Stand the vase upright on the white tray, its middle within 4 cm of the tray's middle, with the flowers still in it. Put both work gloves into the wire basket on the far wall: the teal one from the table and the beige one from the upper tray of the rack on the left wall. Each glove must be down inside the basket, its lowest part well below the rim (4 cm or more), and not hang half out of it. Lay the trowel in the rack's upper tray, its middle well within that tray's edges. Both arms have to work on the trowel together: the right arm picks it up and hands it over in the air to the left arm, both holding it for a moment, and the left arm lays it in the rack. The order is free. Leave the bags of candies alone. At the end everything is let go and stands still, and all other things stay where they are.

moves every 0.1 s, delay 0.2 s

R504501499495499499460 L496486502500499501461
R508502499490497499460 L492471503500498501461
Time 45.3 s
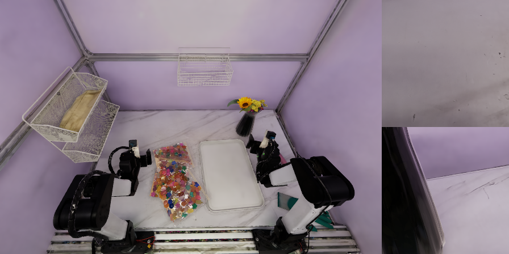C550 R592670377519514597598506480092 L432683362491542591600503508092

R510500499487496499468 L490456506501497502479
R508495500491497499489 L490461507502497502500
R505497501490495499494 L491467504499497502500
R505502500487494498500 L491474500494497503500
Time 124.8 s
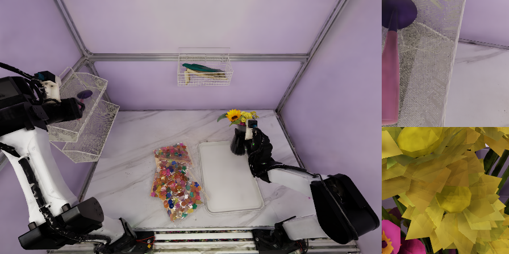C550 R563654375494519598600494508067 L398598355493558581598491515046

R491450464517506507490
R491455463516506507490
R492459462515506508490
R494463465514506508490
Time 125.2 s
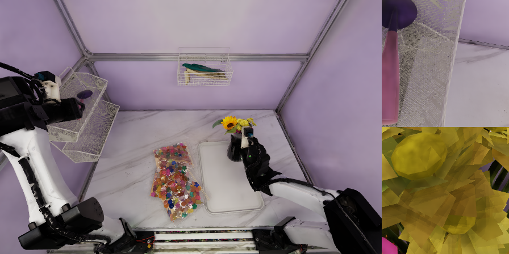C550 R556651364493516599599492508067 L398598355493558581598491515046

R495468467514506509490
R499470472513507510490
R500471475513507510490
R504465483514507512490
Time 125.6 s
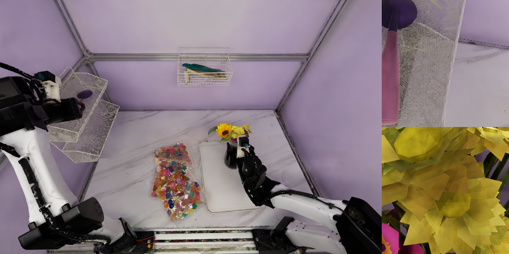C550 R550654352493516599599487509067 L398598355493558581598491515046

R506463487515507514490
R506464489515506514490
R504466488514505514490
R503468490513504514490
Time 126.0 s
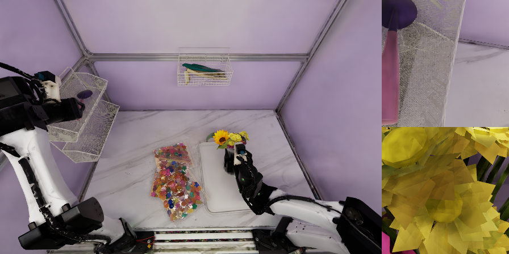C550 R549655348496514599599486506067 L398598355493558581598491515046

R503469491512504513490
R503471492512504513490
R502473492511504513490
R502475492510503513490
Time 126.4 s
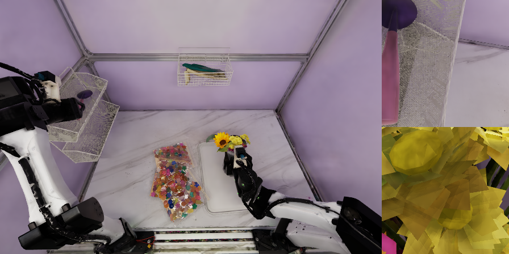C550 R548655346496512599599487505067 L398598355493558581598491515046

R503475494510503512490
R504474496510503512490
R504473497510503512490
R504472498509503512490
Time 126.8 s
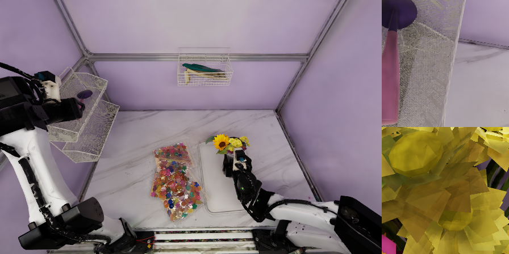C550 R548656344496511599599487505067 L398598355493558581598491515046

R504472498509502512490
R504473498509502512490
R503473498509502511490
R502476498508501510490
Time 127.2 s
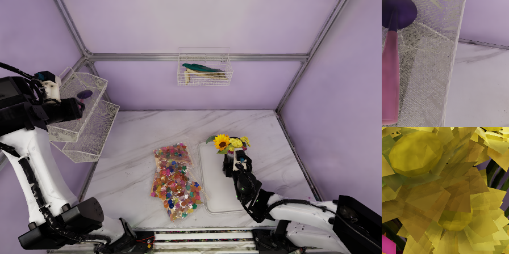C550 R548655344497509600599488504067 L398598355493558581598491515046

R502481498506501508490
R501489499504500505490
R500496500
R498501500
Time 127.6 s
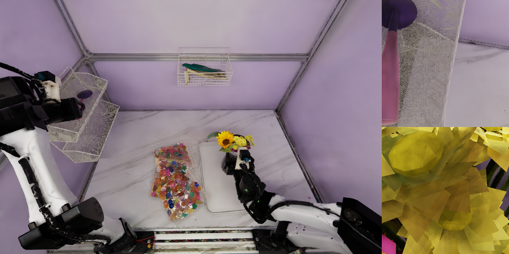C550 R549648344499502600600497501067 L398598355493558581598491515046

R498503500
R498504500
R498504501
R498503501
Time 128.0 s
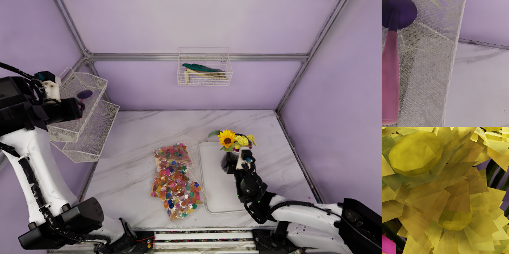C550 R549648344499501600600498501067 L398598355493558581598491515046

R498503501
R498503501
R498503501
R499503501
R499502500
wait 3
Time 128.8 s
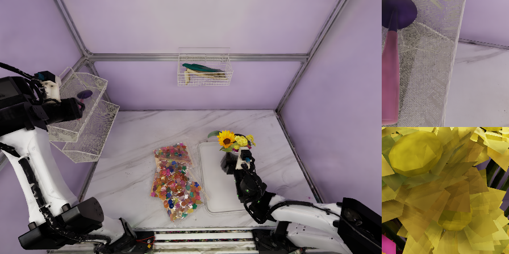C550 R549649344498502600600497502067 L398598355493558581598491515046

R498508497
R497513495
R497513494
R500510495
R502503496503503504490
R503500497503503505490
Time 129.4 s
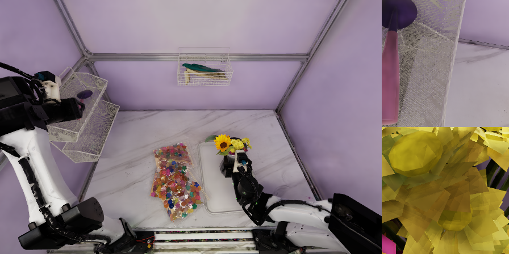C550 R546655342496505600600493504067 L398598355493558581598491515046

R503500497503503505490
R504500497503503504490
R504500498503503504490
R504502498502502504490
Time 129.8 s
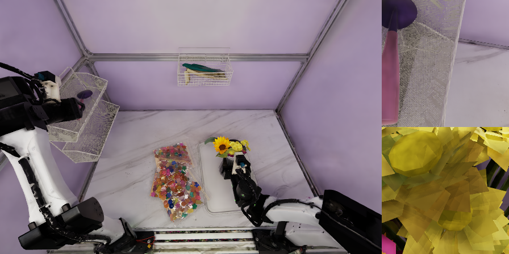C550 R546656342496504600600494504067 L398598355493558581598491515046

R505502499502502504490
R505501499502502504490
R504500499502502503490
R504500499
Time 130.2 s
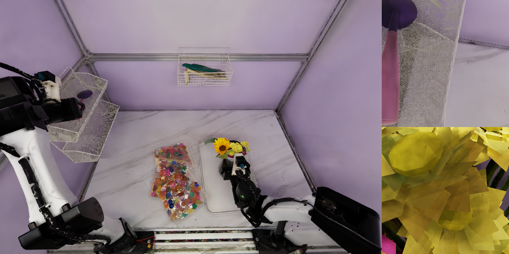C550 R546657342497503600600496504067 L398598355493558581598491515046

R504500499
R504500498
R505500498
R504500499
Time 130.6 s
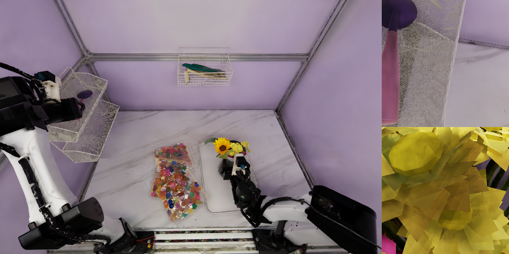C550 R546657342497502600600497503067 L398598355493558581598491515046

R502500499
hold
hold
hold
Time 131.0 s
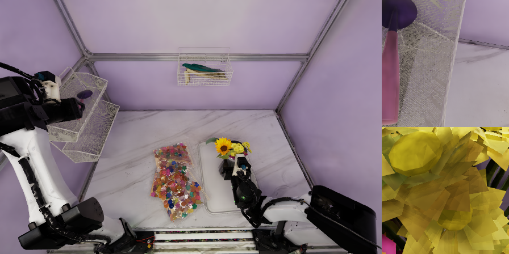C550 R547657341498502600600497502067 L398598355493558581598491515046

hold
R500500500500500500525
R500500500500500500525
R500500500500500500523
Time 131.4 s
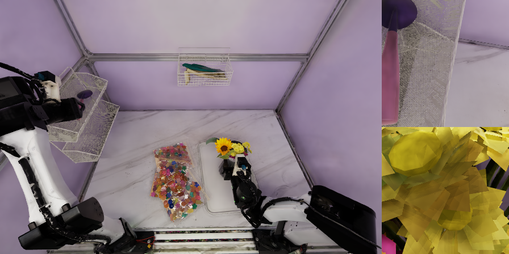C550 R547657341498501600600498502069 L398598355493558581598491515046

R499509500496499495500
R499512501495499494500
R499513501495499493500
R499510490495499494500
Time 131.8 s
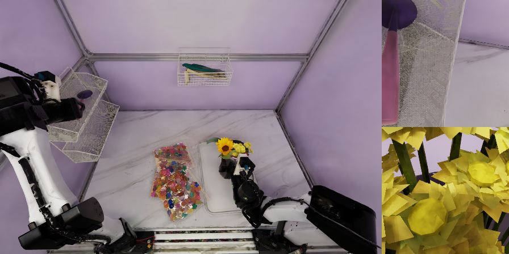C550 R547654341499497600600503501091 L398598355493558581598491515046

R499507480496500495500
R500504481497500496500
R506507481497502496500
R509510483497503494500
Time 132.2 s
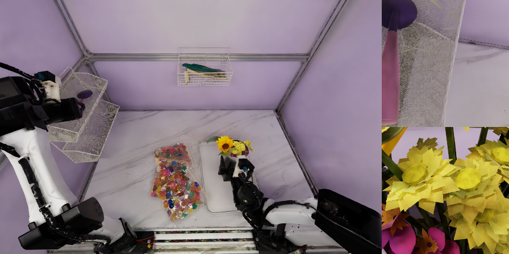C550 R545653336496498600600502504091 L398598355493558581598491515046

R508510481497503494500
R508508487497503495500
R508508489497503495500
R508509490497503494500
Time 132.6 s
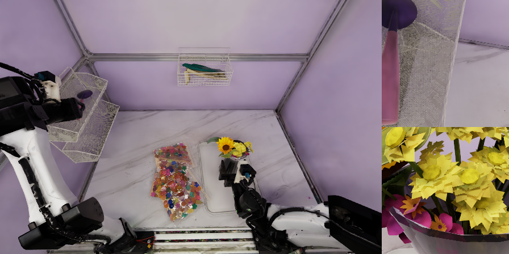C550 R546652331496499600600502504091 L398598355493558581598491515046

R506510489498502494500
R506511490498502494500
R506510490498502494500
R506507490498502495500
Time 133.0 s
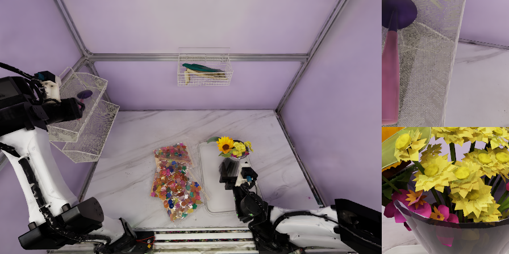C550 R546652329496499600600502504091 L398598355493558581598491515046

R506506492498502495500
R507508495498502495500
R506510498498502494500
R505511499498501494500
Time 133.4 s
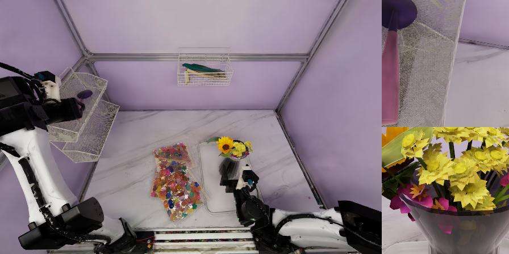C550 R546651326497499600600502503091 L398598355493558581598491515046

R504510499498501495500
R504510499498501495500
R503508499499501496500
R502505499
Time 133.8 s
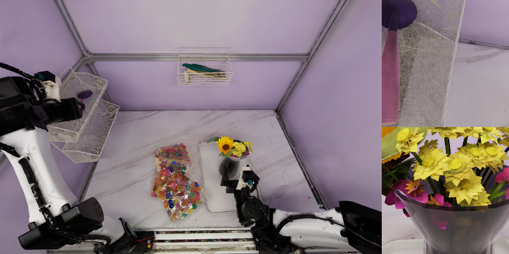C550 R547653326498500600600499502091 L398598355493558581598491515046

R501503500
hold
hold
hold
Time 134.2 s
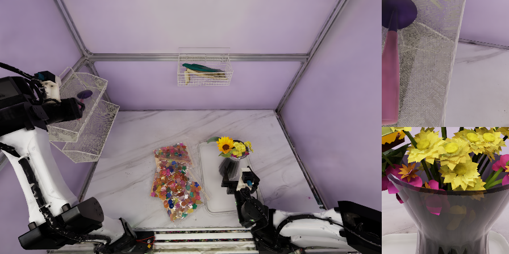C550 R548654326498501600600498502091 L398598355493558581598491515046

hold
hold
hold
hold
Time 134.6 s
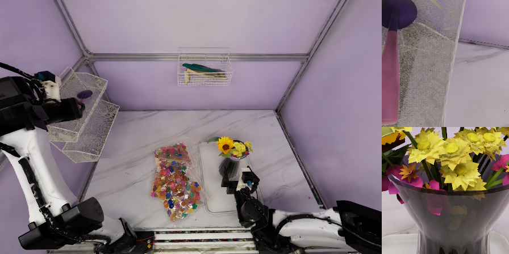C550 R547654326498500600600498502091 L398598355493558581598491515046

hold
hold
hold
hold
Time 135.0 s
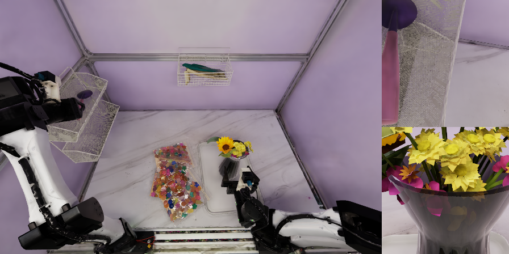C550 R547654326498500600600498502091 L398598355493558581598491515046

hold
hold
hold
hold
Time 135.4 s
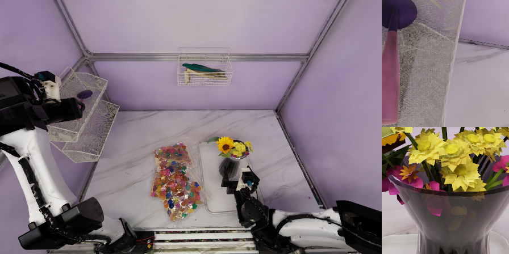C550 R547654326498500600600498502091 L398598355493558581598491515046

hold
hold
hold
hold
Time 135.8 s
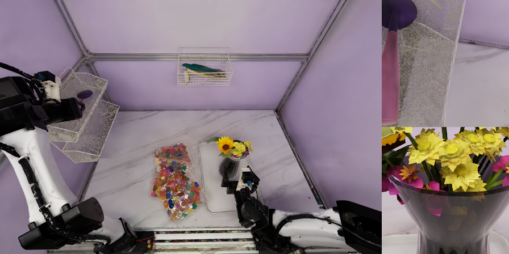C550 R547654326498500600600498502091 L398598355493558581598491515046

done
